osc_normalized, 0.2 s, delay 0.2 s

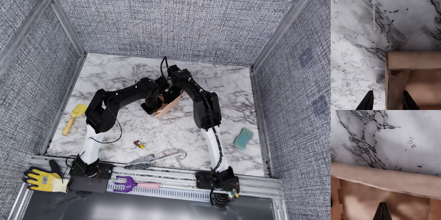R 412 -18 16, -12 38 -91, 70 -62 -35, 0. L 338 46 30, 1 -2 -100, 73 -69 2, 37. Camera -106 -50 915, 46 3 -89, 9 -100 2

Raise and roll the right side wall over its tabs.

[0.001, -0.002, 0.001, 0.000, 0.000, 0.000, 1.00, -0.006, 0.001, -0.011, 0.020, 0.015, 0.000, 0.43]
